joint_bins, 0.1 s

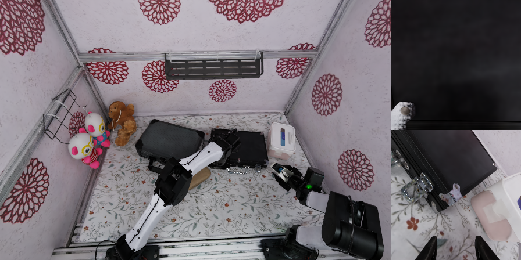R joints -27 80 17 23 -35 -64, 313 -354 61, 82 24 -52, 52 -66 53, 46. L joints -48 143 125 -63 -8 -38, 367 -66 37, 23 -3 -97, -16 -99 -1, 25. Camera -95 71 868, 65 -3 -76, -5 -100 0

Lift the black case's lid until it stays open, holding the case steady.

123 142 132 138 114 116 128 128 131 137 121 129 128 54
